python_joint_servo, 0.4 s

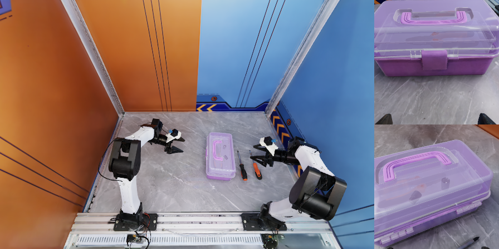R joints -29 86 59 -64 -64 -92, 285 -291 179, 43 79 -44, 88 -47 0, 69. L joints -9 114 80 -49 70 84, 353 90 140, -10 -93 -36, -99 12 -2, 70. Camera -126 57 880, 65 0 -76, 0 -100 0
right.servo_j([-0.503, 1.501, 1.023, -1.124, -1.109, -1.599])
right.gripper.move(0.069)
left.servo_j([-0.164, 1.996, 1.397, -0.848, 1.215, 1.471])
left.gripper.move(0.070)

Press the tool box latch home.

right.servo_j([-0.503, 1.495, 1.020, -1.137, -1.108, -1.607])
right.gripper.move(0.070)
left.servo_j([-0.161, 2.004, 1.393, -0.858, 1.221, 1.472])
